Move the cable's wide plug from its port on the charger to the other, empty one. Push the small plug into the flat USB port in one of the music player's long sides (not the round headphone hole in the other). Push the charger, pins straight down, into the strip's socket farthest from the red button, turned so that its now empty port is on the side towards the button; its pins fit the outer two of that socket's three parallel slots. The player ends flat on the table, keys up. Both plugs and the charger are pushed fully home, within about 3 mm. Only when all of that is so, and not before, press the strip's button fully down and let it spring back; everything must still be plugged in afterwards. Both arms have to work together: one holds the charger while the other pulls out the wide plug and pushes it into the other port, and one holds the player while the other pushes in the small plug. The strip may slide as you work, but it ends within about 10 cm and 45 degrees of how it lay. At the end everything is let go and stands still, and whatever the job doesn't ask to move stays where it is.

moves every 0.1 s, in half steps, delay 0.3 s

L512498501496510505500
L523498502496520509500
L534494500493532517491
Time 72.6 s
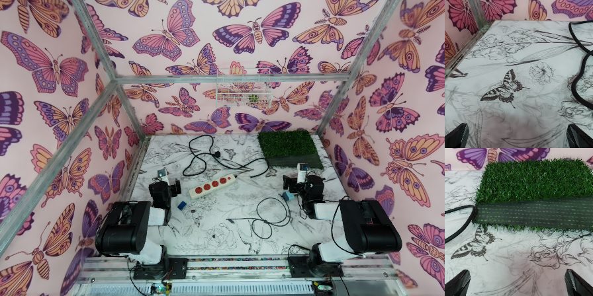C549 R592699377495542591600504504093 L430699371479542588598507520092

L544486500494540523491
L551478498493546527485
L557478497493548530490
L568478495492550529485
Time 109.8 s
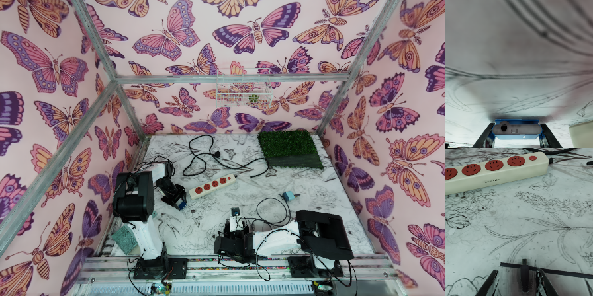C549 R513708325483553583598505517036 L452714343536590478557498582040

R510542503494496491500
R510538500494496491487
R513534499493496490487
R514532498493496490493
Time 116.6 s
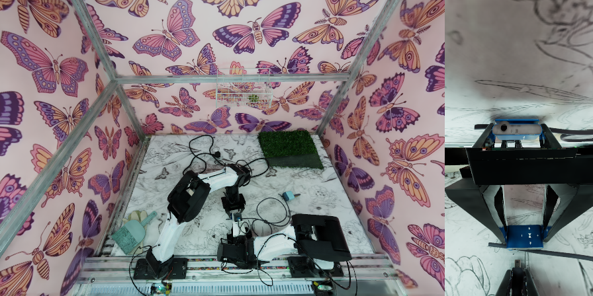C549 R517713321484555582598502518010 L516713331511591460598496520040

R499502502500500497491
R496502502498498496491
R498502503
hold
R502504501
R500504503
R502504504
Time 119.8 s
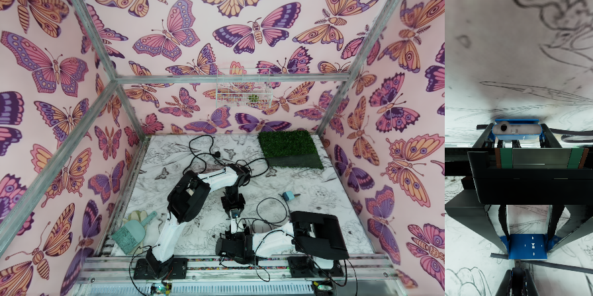C549 R515713324484556581598500519010 L515713331511591461598497520040

R508480530514512505491 L504484446476498500490
R506480529513512507491 L504484446476498500490
R505484521511508505491 L503488455480498500490
R504488515508506503491 L503490462483498500490
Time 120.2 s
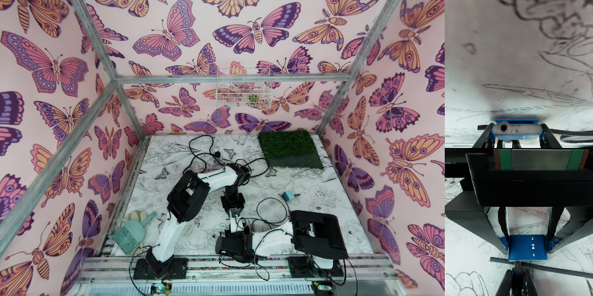C549 R515713325484556581598500519010 L515713332511591461598497521040

R503490512506506502491 L503492468486500499490
R503492510506504502491 L502494474488500499490
R503494507503502502491 L502494477490500500490
R500498503502502501491 L503498482493500500490
R500500500499500502491 L504500488496500499490
R501500498 L504500491497500500490
L505500489
L505500489
L505500489
L505498489
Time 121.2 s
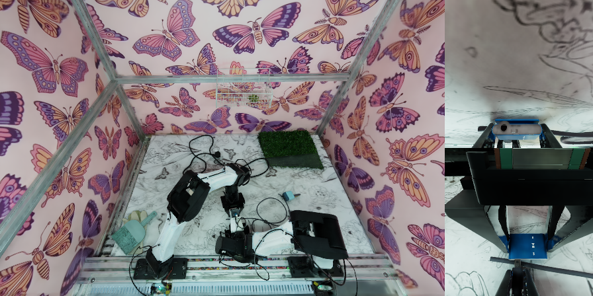C549 R515713325484556581598500519010 L515713332511592462598497521040

L505500489
L505500489
L505500489
L505498489
L504500491
L504500491
L504498491
L504498491
R503496502503502500491 L503496485494500498490
R505494504506504499491 L502494480490500497490
R506488512509506501491 L503490468484500498490
R508482523510508503491 L503486458480498498490
R508480530513510502491 L504482451477498498490
R507476535516512505491 L504480444474498498490
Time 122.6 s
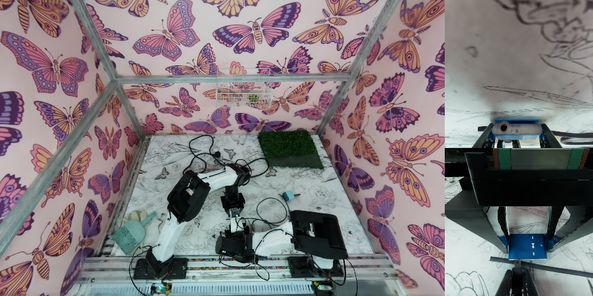C549 R515713325484556581598501519010 L515713332510592462598497521040

R507474537516512505491 L502480440471498499490
R506472539518514506491 L501478437468498499490
R506472536516512505491 L500480438470498500490
R505474534516512505491 L499480443473498500490
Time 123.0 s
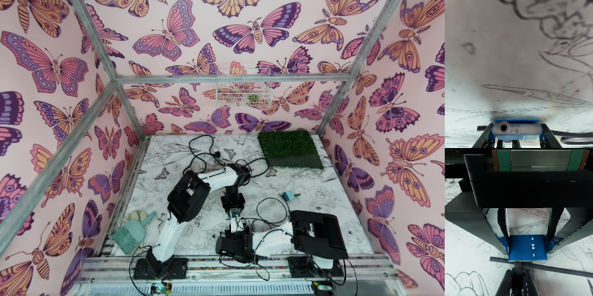C549 R515713325484556581598501519010 L515713332511592461598497521040

R505474534516512505491 L499480443473498500490
R505474534516512505491 L499480443473498500490
R503480527512510504491 L498484454477498501490
R503484520509506501491 L499488464481498499490
R501488516507504500491 L498490472486498499490
R502490511506504499491 L499492477488498499490
R501492508504502498491 L498492482488498499490
R501496506 L499496487493498500490
R500498503500500497491 L499498494496500499490
R498502499 L500500500498500499490
R500502497497498498491
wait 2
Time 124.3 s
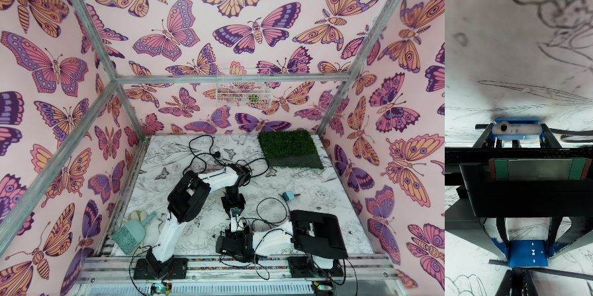C549 R515713325484556582598501519010 L515713331511591460598497520040

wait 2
R498500499500500497515 L500498500501500498515
R498500499500500497515 L502498501501500498515
R498500499500500497512 L499500502501500498514
L492502511
L487504515506500505500
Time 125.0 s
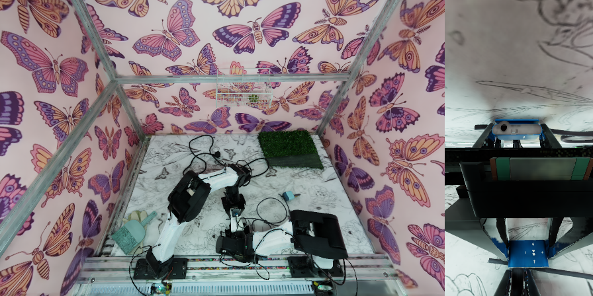C549 R515713325484556581598501519017 L516713330512591459598497520046

R503500502 L488504513506500505500
R505486494 L488486516506500505500
R508470486 L489468519505500504500
R511452478502502501500 L491444523506502502500
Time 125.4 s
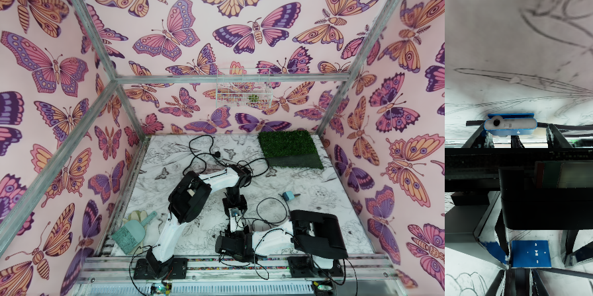C549 R515713325484557581598501519023 L517713329513590458598496520053

R508434471500500503500 L493426530507502497500
R510432480490504510500 L503436534517512487500
R514440491481506513500 L510452534524522480500
R521450498471508513500 L521466540533530472500
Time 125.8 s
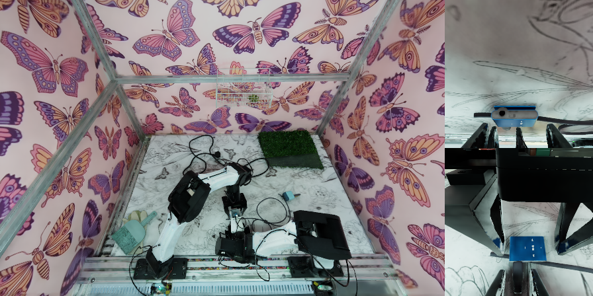C549 R515710323485558580598500519023 L516710331511590459598497520053

R522458501465508514500 L535476547538534468500
R520458500462508515505 L545484554541536463506
R518458496461506516505 L551490556543536462506
R517458493461504516505 L554492559544538463506
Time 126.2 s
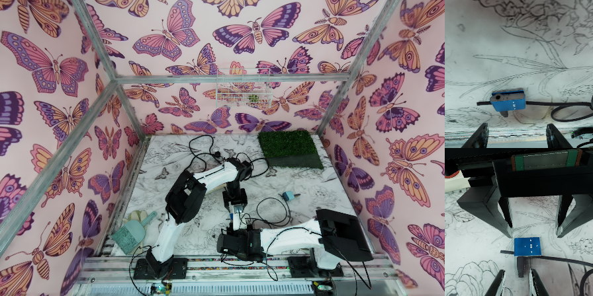C549 R516701321482563575598509516023 L518704334515592465599489512053

R519456491460504518500 L560488561547538462500
R519456491460504518500 L566482563548538461500
R518454488460504518500 L570480560549538459500
R519452487459502519500 L574476558551538460500
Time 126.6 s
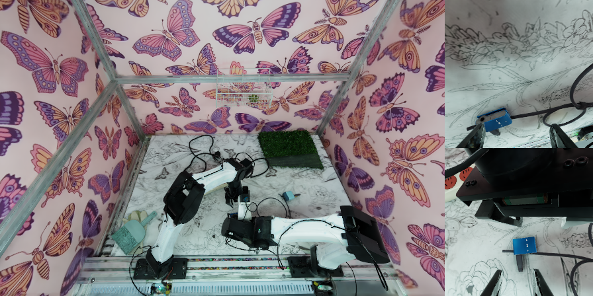C549 R519693323480574564598520508030 L523706340524594475596474494061

R519452484459502519500 L578474556552538459500
R520450482459502519500 L582468554554538460500
R518450481459502519500 L582466554555538458500
R520448480459502522500 L584462551557538459500
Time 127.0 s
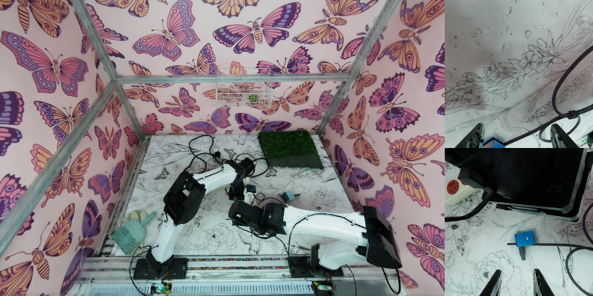C549 R522686323475582551595530499030 L530707346534593485589464474061

R521448478459502522500 L585462549558536458500
R520444475458502524500 L589458545558536458500
R519442474458502524500 L592456544561534457500
R519442474458502524500 L594452541561534457500
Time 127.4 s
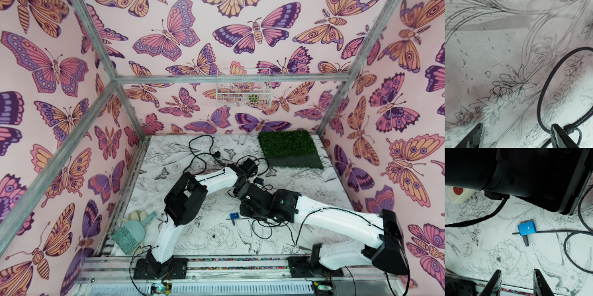C549 R525678324468588536592538488030 L538708351545589495578459453061

R520442470458500527500 L596452538562532459500
R521440468458500527500 L597452533562532459500
R520438465458500527500 L595456529564530460500
R519436467460502528500 L594462524563528461500
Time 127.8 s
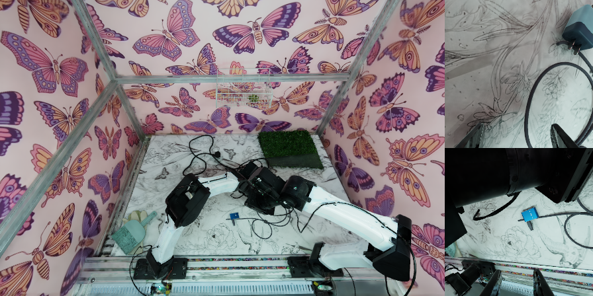C549 R529669323460589522586544475030 L547708353557582505563460434061

R517436466459500529500 L592468520563526464500
R517442466460500528500 L587472516562522466500
R513446465464498526500 L577470514558520468500
R510454465469496522500 L568466515552516469500
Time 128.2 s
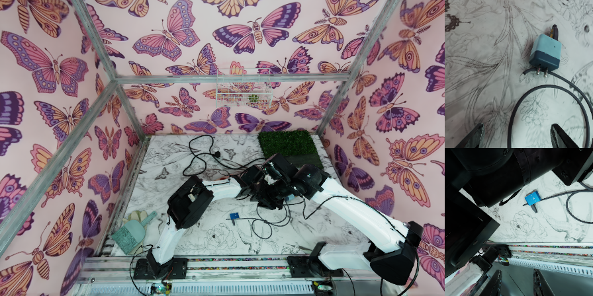C549 R533661322451587508579548461030 L558705354569571513547469417061

R502468470478494516500 L551464518540510475500
R500474476482494514500 L544466517535508476500
R500478480485494514500 L539470514532506479500
R499478484488496513500 L540476509531506481500
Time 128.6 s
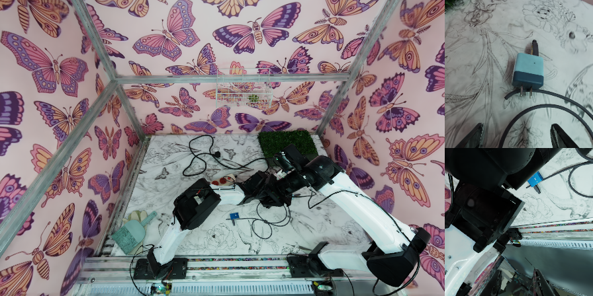C549 R536653320442581497571549450030 L567706353577561518536482408061

R499478487488496513500 L538482505528506481500
R498478486488496513500 L538480505528506481500
R498476489488496513500 L537478507528506481500
R498478489489496512500 L534476507527504483500
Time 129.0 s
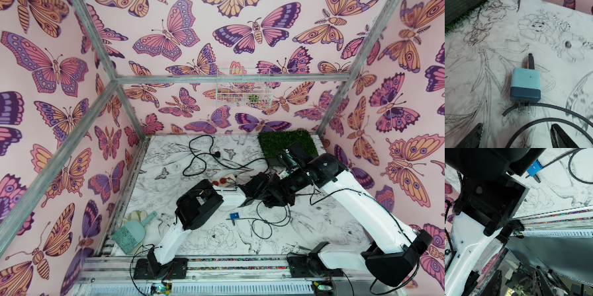C549 R537651318439579492569548445030 L570705354581555522533489406061

R495484489493494510500 L529474508523504482500
R495488489496494509500 L523474509519502484500
R494492491497494508500 L517474510516502485500
R495492494500494507500 L516476509514502488500
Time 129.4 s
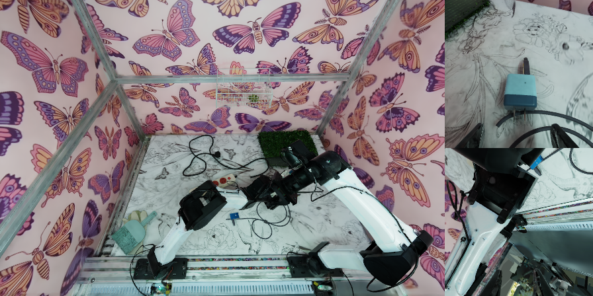C549 R538648318436576489566547442030 L573706353583552523530495405061

R495492494500494507500 L516478509514502488500
R494492495500494507500 L514480508513502489500
R494494495498496506500 L514480508513500489500
R495496496 L511482505510500490500
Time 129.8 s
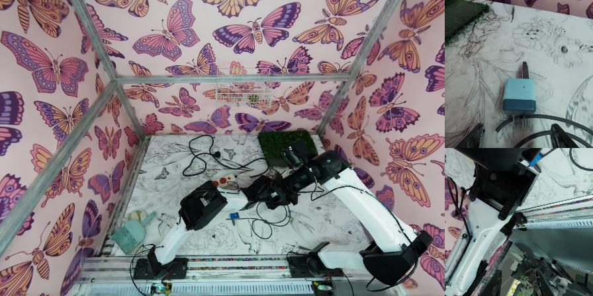C549 R538648317436576488566547442030 L574705353583550524529496404061

L509482504507500493500
L506488502504500495500
L503494500
L502498501
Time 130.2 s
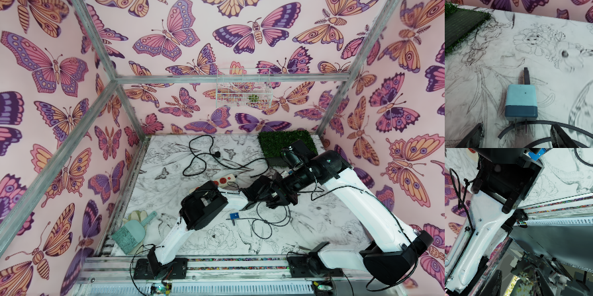C549 R537647317434574486566549443030 L575703354585546525529499404061

hold
hold
hold
L510516503
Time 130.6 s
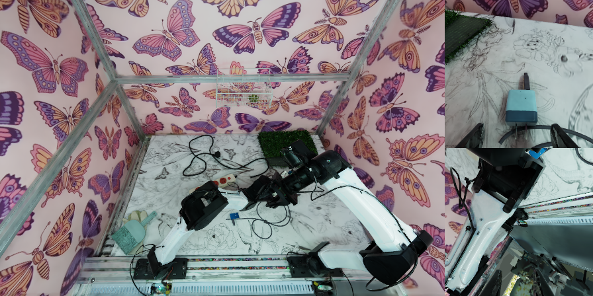C549 R537647317434573486566549443030 L576702354586544526529500404061

L518528506
L525532506500502500500
L527520507
L521494508502502494500
L522484511503500492500
